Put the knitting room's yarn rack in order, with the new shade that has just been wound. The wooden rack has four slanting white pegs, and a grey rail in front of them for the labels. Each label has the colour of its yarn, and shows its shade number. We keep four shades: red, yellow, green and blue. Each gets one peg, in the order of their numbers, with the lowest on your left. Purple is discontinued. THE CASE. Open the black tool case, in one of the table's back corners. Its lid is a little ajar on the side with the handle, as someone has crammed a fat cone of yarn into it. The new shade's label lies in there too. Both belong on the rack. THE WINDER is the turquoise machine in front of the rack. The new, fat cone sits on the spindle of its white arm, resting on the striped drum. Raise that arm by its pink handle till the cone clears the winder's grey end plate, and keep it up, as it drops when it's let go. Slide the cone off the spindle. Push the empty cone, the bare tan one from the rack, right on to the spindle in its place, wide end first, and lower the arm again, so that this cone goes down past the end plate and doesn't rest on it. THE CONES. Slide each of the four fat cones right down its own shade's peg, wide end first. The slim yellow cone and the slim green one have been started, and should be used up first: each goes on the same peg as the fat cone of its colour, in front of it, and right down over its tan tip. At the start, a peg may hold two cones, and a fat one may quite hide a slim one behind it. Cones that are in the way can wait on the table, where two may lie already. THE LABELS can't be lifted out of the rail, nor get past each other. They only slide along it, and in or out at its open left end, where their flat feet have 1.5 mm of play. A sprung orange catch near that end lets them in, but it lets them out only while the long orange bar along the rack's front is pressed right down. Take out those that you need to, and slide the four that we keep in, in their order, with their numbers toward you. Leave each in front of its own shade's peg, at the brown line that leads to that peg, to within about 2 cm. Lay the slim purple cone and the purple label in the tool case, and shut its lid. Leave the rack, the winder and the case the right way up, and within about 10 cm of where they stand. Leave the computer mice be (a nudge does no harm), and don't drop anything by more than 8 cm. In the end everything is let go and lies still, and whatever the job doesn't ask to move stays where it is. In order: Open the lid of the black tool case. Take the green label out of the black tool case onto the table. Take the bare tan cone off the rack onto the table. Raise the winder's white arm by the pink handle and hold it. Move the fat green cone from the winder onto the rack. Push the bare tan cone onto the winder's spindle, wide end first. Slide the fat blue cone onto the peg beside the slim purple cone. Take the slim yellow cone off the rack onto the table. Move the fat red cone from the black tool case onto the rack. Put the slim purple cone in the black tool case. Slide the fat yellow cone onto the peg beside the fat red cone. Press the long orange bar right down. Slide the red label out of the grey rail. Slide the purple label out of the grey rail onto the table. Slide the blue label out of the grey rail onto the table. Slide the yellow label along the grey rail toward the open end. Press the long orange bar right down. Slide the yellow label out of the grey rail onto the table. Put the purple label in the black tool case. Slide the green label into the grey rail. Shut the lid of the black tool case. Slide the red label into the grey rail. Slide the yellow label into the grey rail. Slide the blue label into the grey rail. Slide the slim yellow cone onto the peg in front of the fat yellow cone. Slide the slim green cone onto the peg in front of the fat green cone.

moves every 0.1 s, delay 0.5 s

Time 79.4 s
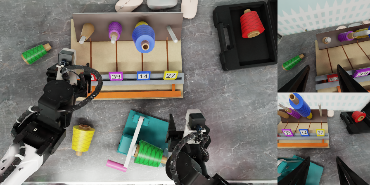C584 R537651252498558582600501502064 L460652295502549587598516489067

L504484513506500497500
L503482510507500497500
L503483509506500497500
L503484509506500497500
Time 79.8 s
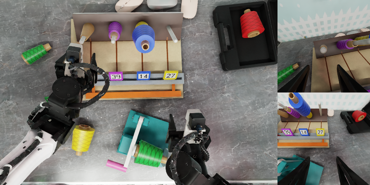C584 R537651252498558581600501502064 L463654300503541591598516490067

L502485508505500497500
L502487507505500497500
L501492505503500498500
L501497502
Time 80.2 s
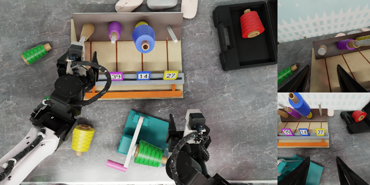C584 R537651252498558581600501502064 L463655302503540592598516490067

hold
hold
L501502500
hold
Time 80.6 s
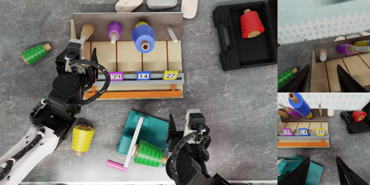C584 R537651252498558581600501502064 L463651304503536593599514491067

hold
hold
L501501503
L502502506
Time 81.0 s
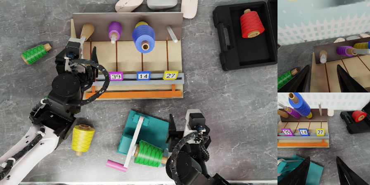C584 R537651252498558581600501502064 L464651304503535594599514491067

L503506515500501500500
L503510521
L502513526
L503511526
L503507520
L503504514500501500500
L502501506
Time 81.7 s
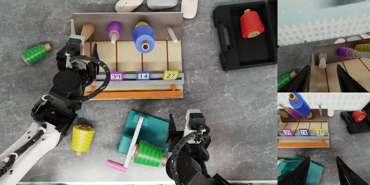C584 R537651252498558581600501502064 L464652308503535594599514491067

L502500502
hold
L501502499
L500502499499500501460
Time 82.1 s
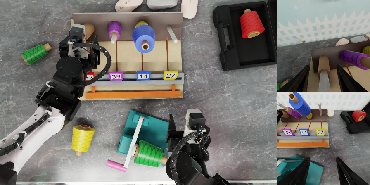C584 R537651252498558581600501502064 L464656316503536593599514491067

L500502499499500501460
L500502499500500501460
L500502499500500500472
L500502499500500500475
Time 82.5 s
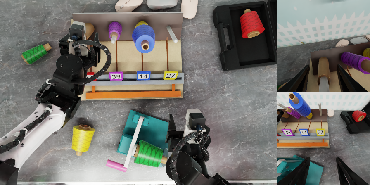C584 R537651252498558581600501502064 L464655317504535594599514491067

L500502499500500500475
L500502499500500500475
R503498503498497498500 L499501497499499501490
R507496507495494496500 L499500494
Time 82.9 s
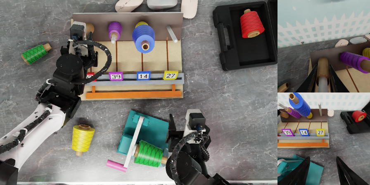C584 R537651252498558581600501502064 L465655317504535593599514490026

R521488518490493494500 L497493487498499501490
R531483525486491493500 L495487480497498502490
R542477531481491493500 L494476468496498502490
R544478532476489494500 L493469460495497502490
R543482533472489497500 L492463454495497503490
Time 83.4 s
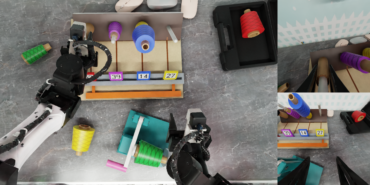C584 R538650253498558581600501502064 L465655317504535593599514490026

R540485533471489501500 L492461452495497502490
R533491527476490504500 L492459452496497502490
R527494523481491507500 L492459452496497501490
R517502512486492506500 L493463457497496500490
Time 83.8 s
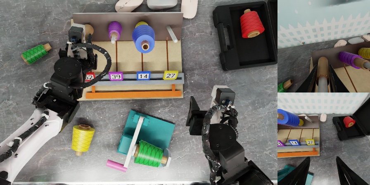C584 R552638266504563577600498497064 L465650312505535593598514490026

R509505508490494505500 L491466463498495500490
R499511500492494504500 L505480464498495499490
R493512498493495503500 L519489464498496499490
R492512497494495503500 L543499458494504500490
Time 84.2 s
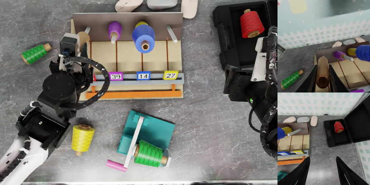C584 R572625285505576564600497496064 L465633298504536593598516489026

R492511498495496502500 L556503454491510501490
R493511499496496502500 L563507454486517502490
R493511499496496502500 L567515454482522504490
R494510499496497502500 L566524454478525507490
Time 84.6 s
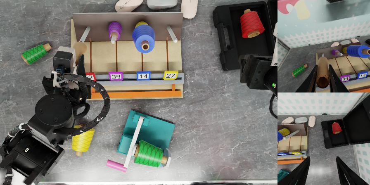C584 R576623287502579561600499497064 L469626287504537593598516489026

R495507499497498502500 L567527452477527508490
R497504499 L567528451476528509490
L566528450476528510490
L564529450476527512490
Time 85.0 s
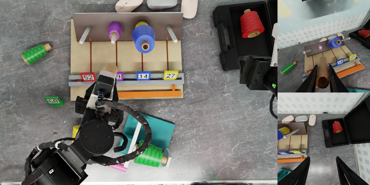C584 R576624287501581559600500499064 L492627274520547586594517470026

L562529449476527514490
L560531451478525515490
L558532452480524515490
L555533456484519513490
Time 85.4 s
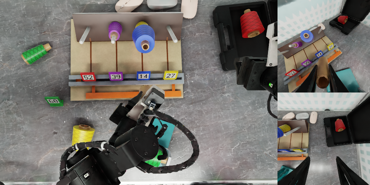C584 R575626287498582557600502500064 L516635262537566566580514441026

L553533459488514511490
L545533465492508506490
L539532470496504503490
L521530480497501502490
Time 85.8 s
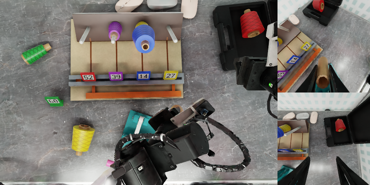C584 R575626287498582557600502501064 L540643252543581540561507421026

L511527489
L502518495498499500490
L499514497499499500490
L498509498
